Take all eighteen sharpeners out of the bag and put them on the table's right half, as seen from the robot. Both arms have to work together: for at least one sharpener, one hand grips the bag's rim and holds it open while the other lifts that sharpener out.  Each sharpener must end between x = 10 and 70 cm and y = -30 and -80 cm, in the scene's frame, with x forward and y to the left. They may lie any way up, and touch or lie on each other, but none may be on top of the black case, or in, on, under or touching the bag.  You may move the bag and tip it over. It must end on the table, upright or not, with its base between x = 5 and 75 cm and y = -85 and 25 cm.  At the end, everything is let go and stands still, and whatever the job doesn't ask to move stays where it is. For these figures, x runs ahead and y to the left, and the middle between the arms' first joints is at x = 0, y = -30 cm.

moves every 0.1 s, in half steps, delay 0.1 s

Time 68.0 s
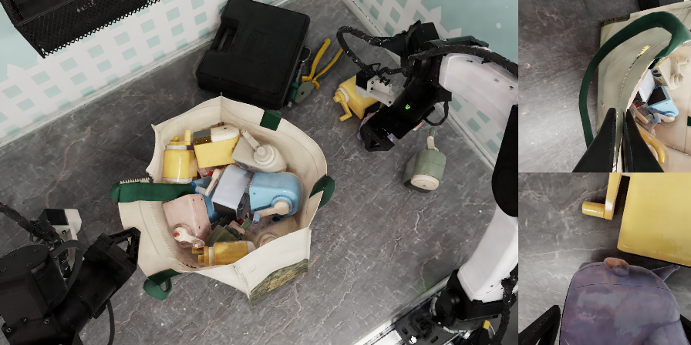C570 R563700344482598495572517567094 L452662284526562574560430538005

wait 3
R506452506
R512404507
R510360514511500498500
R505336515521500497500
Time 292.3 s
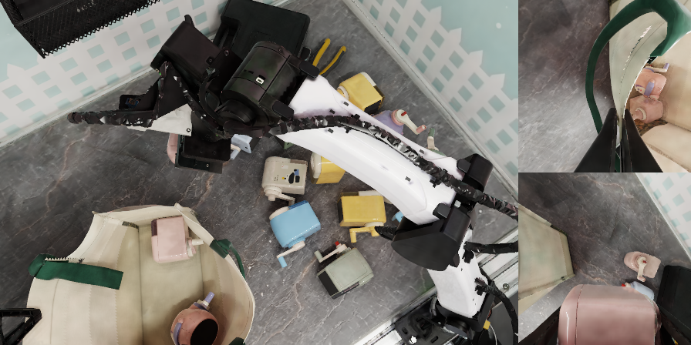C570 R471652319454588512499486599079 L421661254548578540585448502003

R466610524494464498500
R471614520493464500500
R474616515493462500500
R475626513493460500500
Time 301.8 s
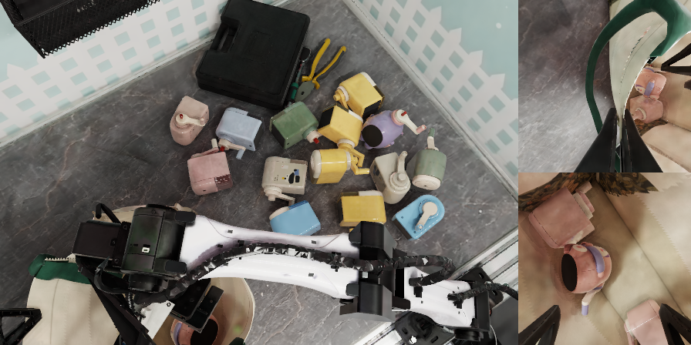C570 R466677258491595471409504542094 L421661254548578540585448502003

R534562472488486474500
R536564473489488472500
R535564475489488472500
R535562475489490472500
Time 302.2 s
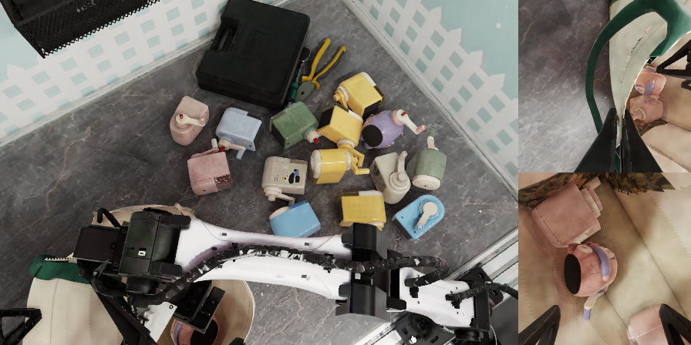C570 R467680257495595470408508538094 L421661254548578540585448502003

R532554475490492475500
R528546478489494476500
R527542479489494479500
R527540479489494479500
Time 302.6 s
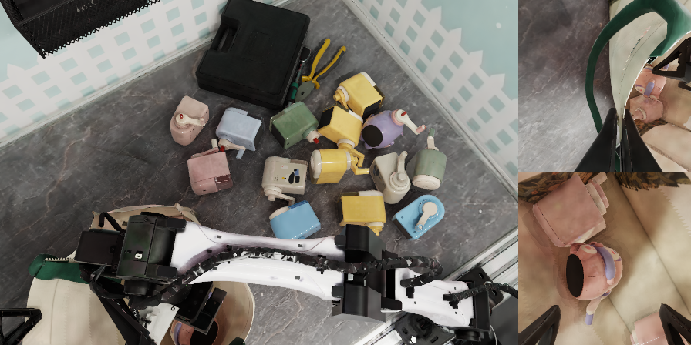C570 R467682257498595469407510537094 L421661254548578540585448502003

R527542479489494479500
R527542479489496479500
R523536482492496483500
R517524487496498488500
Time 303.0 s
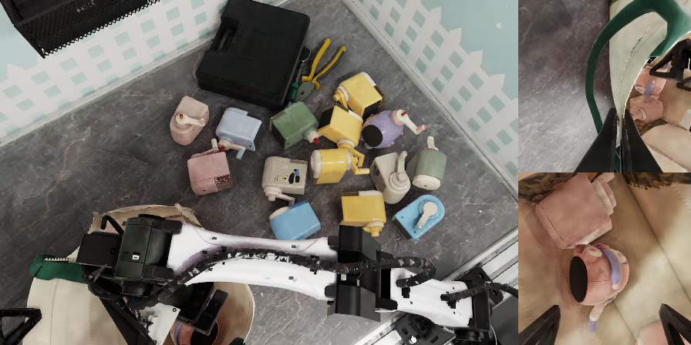C570 R469685255503594467407515535094 L421661254548578540585448502003

R513510491497498493500
R508504498
R506504502
R503504502
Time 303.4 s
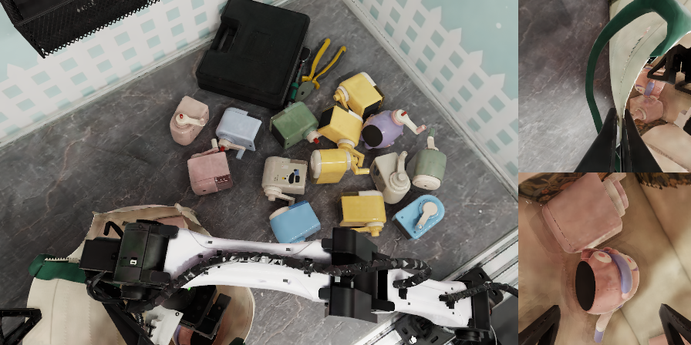C570 R471687253507593465408519533094 L421661254548578540585448502003

hold
R498498503
R495496504
R496498502
R496498502
R496498502
R496498502
R496498502
R497524493
R497548482504498505500
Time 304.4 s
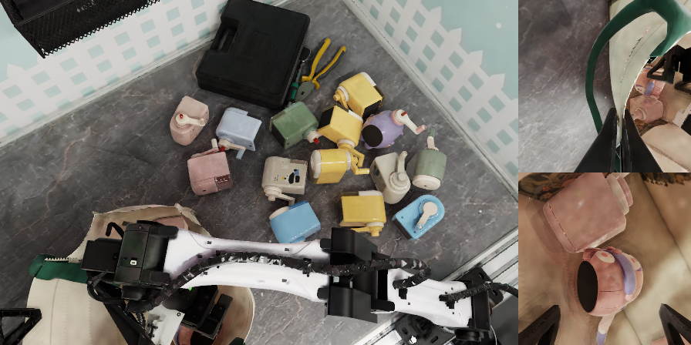C570 R471688253508593465408520533094 L421661254548578540585448502003

R499564476
R489550472505498510500
R494524472504500509500 L496502502
R502516475 L496502502
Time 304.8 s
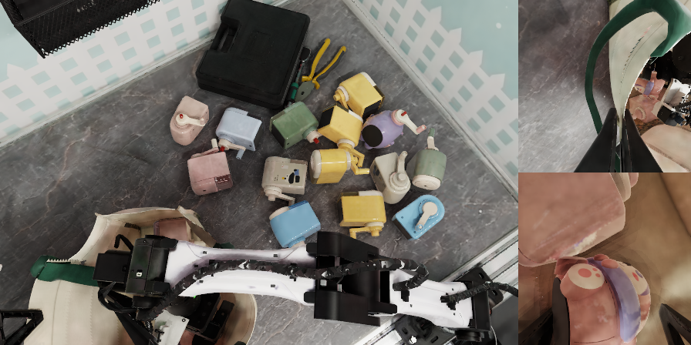C570 R471699251507593465407519533094 L422661254548578539585447501003

R507516481 L495502504
R512514484 L496502502
R516510486502498494500 L496500502
R520508487503498492500
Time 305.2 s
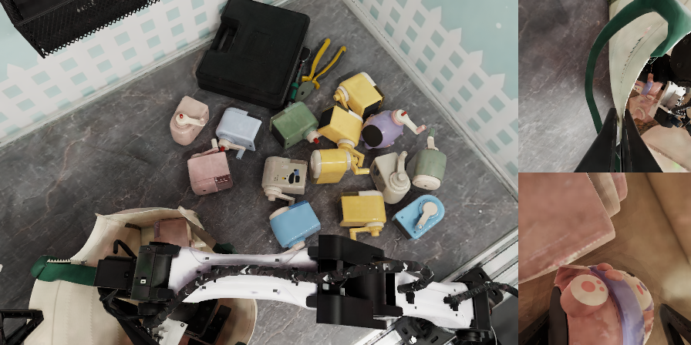C570 R469701250502594465407515533094 L422661254549578539585447501003

R522508488503498492494 L496500502
R522506488503498492494
R521506489503498492488
R520504491503498492488
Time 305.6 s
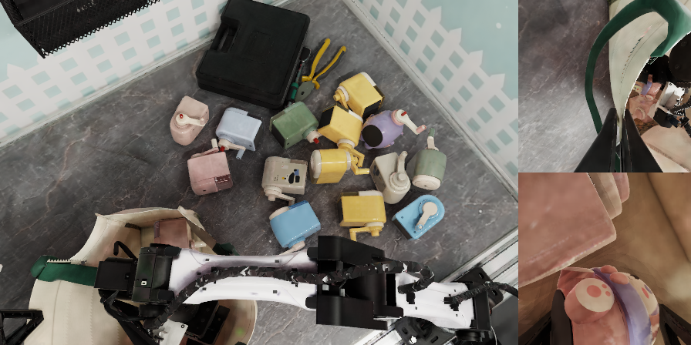C570 R469701249503594465407515533084 L422661254549578539585447501003

R519502493503500492488
R515502495503500492488
R515500495503500492494
R515500495500500493494
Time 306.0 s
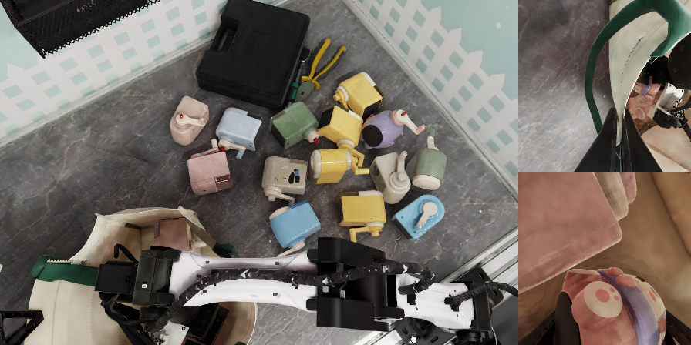C570 R470701249503594466407515533081 L422661254549578539585447501003

R514488497500500493494
R513474499500500493504
R511446505499500494500
R509420508499500497500
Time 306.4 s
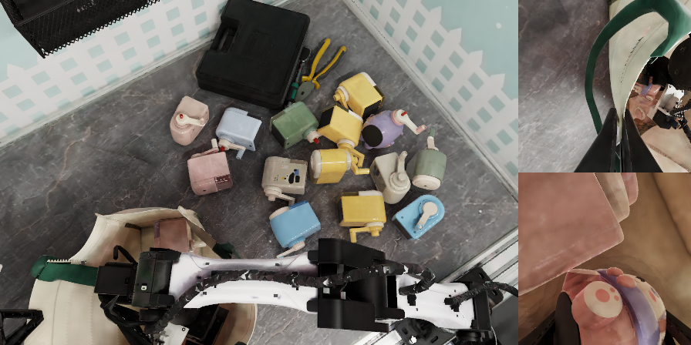C570 R470701249504594467407516533081 L422661254548578539585447501003

R500402512498500503500
R487394518498500511500
R483416515497500512500 L504498498
R482446517497502512500 L505498496
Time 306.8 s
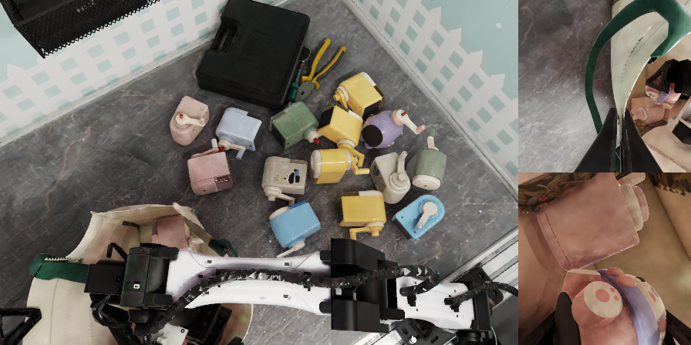C570 R472689249508594467407519533081 L421661254547579540585448502003

R483474515498502511500 L505498496
R476480516499502513500 L505498496
R473480516498502515500 L505498496
R473480516498502515500 L505498496
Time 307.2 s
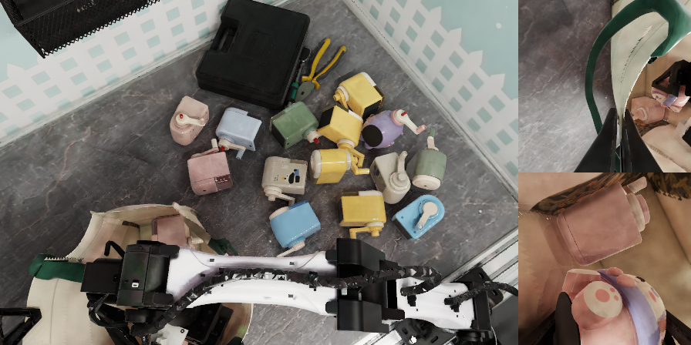C570 R473687249509594467408520532081 L421661254547579540585448502003

R474480512498500515500 L504498498
R477482509497500512500
R481488507498500511500
R489496502498500506500
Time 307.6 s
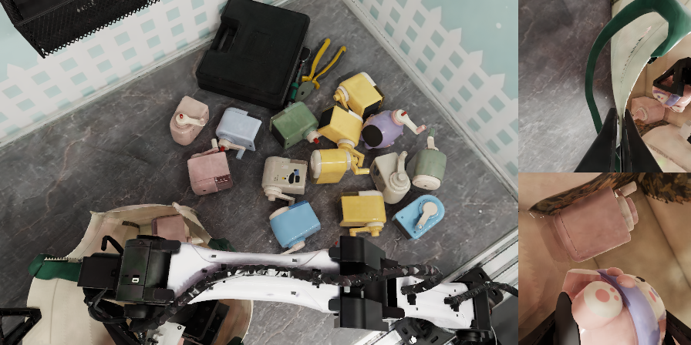C570 R471684250505594467407516532081 L421661254547579540585448502003

R493500496
R494500494 L504498498
R496500495 L503498499
hold
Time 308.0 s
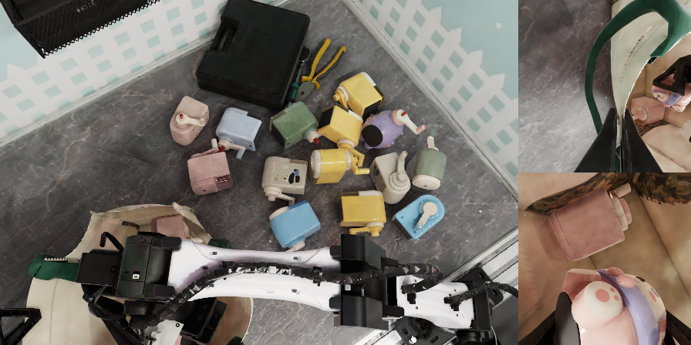C570 R470684250504594467407515532081 L421661254547579540585448502003

hold
hold
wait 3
R495476518501516503500
R488452535502530508500
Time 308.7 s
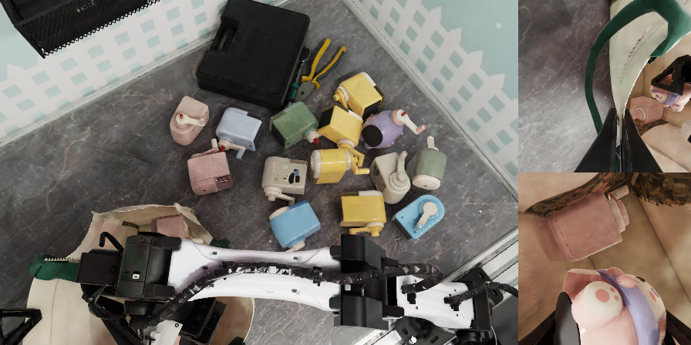C570 R470684250503594467407515533081 L421661254548578540585447502003

R487450532502530508500
R484428540505536515500
R483412541506542516500
R485424531505536515500
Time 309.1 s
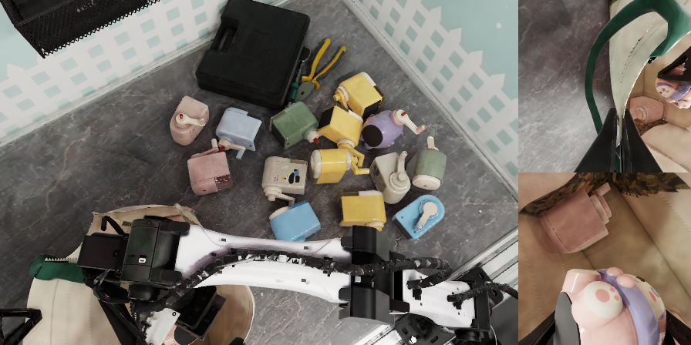C570 R469679255497594467411512545081 L421661254548578540585447502003

R488416535506538516500
R493412538509542515500
R492420535509538515500
R498408537513540517500
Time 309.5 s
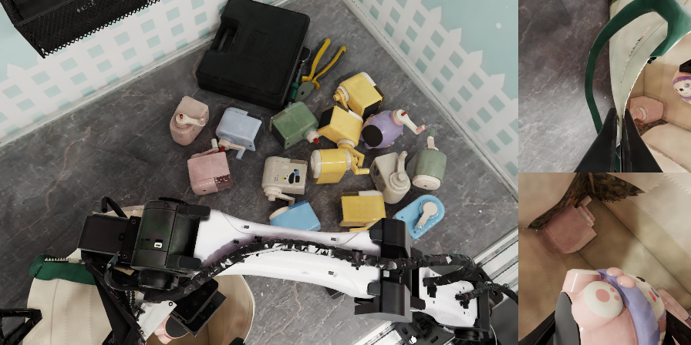C570 R468669258487594469420508559081 L421661254548578540585447502003

R503400537514540519500
R505404536514540519500
R514402542516540520500 L497500498500500504498
R523404545515542517500 L492500495499500509498
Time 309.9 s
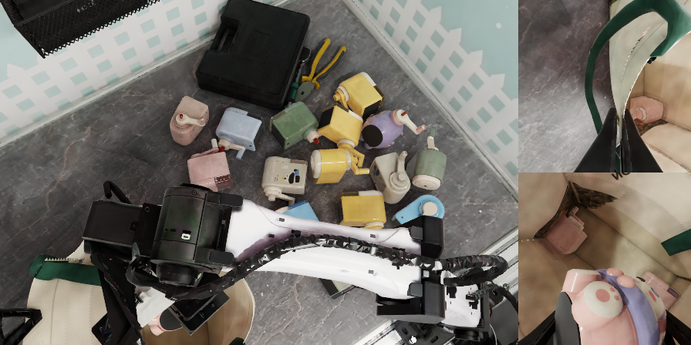C570 R470656261475594476431500573081 L421661254548578540585447502003

R530408550516542515500 L488500493500500512498
R537422561514542511500 L485500490499500516498
R541432573514542509500 L484498488498498518498
R545440583514544509500 L484498485497498519498
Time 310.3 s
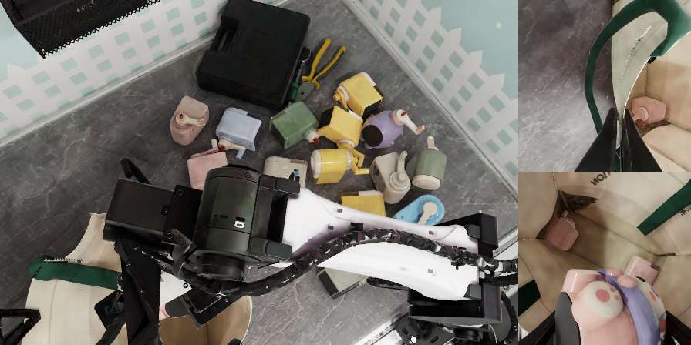C570 R474645266467593484443493582081 L420661254546580540586450501003

R535458565513534506500 L487498487499498516498
R533478568511532502500 L486500489498498515498
R532494577508534498500 L486502489498498515498
R535506591508538495500 L481502488498496515498
